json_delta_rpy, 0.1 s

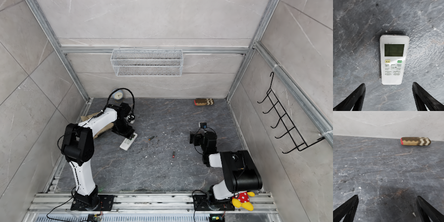R 373 -269 80, 90 12 -42, 13 -99 -1, 96. L 353 193 74, -2 0 -100, -41 -91 1, 79. Camera -127 -60 893, 64 -1 -77, 0 -100 1

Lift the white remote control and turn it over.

{"left": {"position": {"x": -0.8, "y": -1.6, "z": -6.7}, "rotation": {"roll": 0.0, "pitch": -0.2, "yaw": -0.5}, "grip": 0.81}}
